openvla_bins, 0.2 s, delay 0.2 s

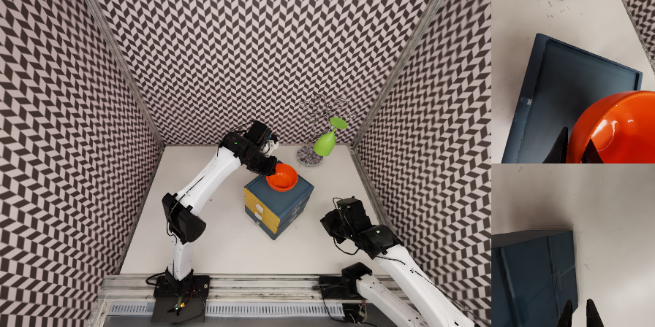R 299 223 770, -20 10 98, 52 86 2, 9. L 99 31 756, 55 37 75, 76 16 -63, 11. Camera 889, -2 -63 -78

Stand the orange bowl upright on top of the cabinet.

128 128 128 128 128 128 27 128 128 128 128 128 128 12
